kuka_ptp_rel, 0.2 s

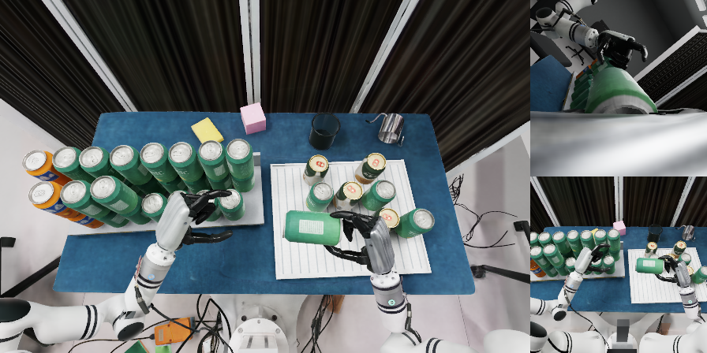R joints 16 -96 4 -82 -107 103 21, 319 -150 272, 16 99 3, 63 -13 77, 62, tips -26 85 132, -36 135 143, -42 84 99, -60 84 95, -65 80 62. L joints -32 -93 -6 -94 100 93 -8, 339 64 303, 3 -100 -8, 63 -4 78, 89, tips 20 74 139, 30 151 143, 34 83 89, 46 79 72, 62 74 65. Camera 198 -12 861, 38 0 -93, 1 -100 0

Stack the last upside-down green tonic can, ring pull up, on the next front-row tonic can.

R: PTP_REL {A1 0.98, A2 -5.24, A3 1.21, A4 1.00, A5 0.54, A6 0.20, A7 -0.25}
R: GRIP(14.6)
L: PTP_REL {A1 -0.91, A2 -5.25, A3 -0.86, A4 2.03, A5 -0.11, A6 0.10, A7 0.94}
L: GRIP(95.7)
